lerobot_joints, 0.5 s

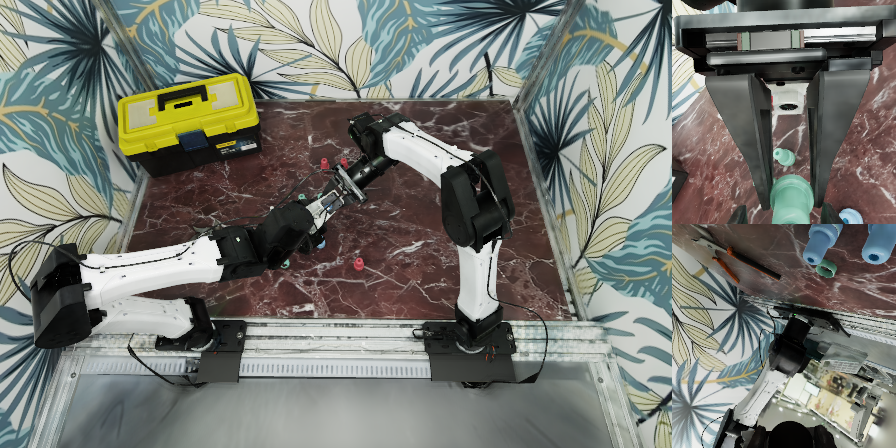R joints 31 115 93 -67 -62 59, 256 23 167, -46 76 -46, -62 -64 -44, 24. L joints -63 67 41 -10 -33 13, 234 38 185, 77 -38 -51, -62 -62 -48, 37. Camera -159 -24 879, 46 2 -89, 1 -100 -2
{"right_j1.pos": 30.8, "right_j2.pos": 115.4, "right_j3.pos": 92.9, "right_j4.pos": -67.3, "right_j5.pos": -62.2, "right_j6.pos": 59.4, "right_grip.pos": 26, "left_j1.pos": -63.4, "left_j2.pos": 66.8, "left_j3.pos": 41.0, "left_j4.pos": -9.5, "left_j5.pos": -32.6, "left_j6.pos": 13.2, "left_grip.pos": 40}

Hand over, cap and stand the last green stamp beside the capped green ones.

{"right_j1.pos": 30.8, "right_j2.pos": 115.4, "right_j3.pos": 92.9, "right_j4.pos": -67.3, "right_j5.pos": -62.2, "right_j6.pos": 59.4, "right_grip.pos": 0, "left_j1.pos": -63.3, "left_j2.pos": 66.7, "left_j3.pos": 41.0, "left_j4.pos": -8.6, "left_j5.pos": -31.2, "left_j6.pos": 13.3, "left_grip.pos": 0}
